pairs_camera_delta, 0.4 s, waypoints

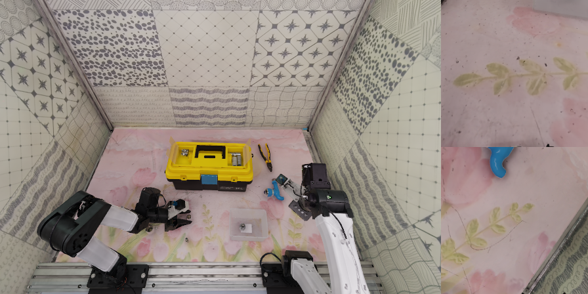R 288 191 728, 20 26 95, 67 -74 6, 54. L -136 290 869, 85 21 49, 18 75 -64, 43. Camera 873, 0 -65 -76

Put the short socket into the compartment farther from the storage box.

R: position x=+0 y=+0 z=+0 grip=-1 | L: grip=-43
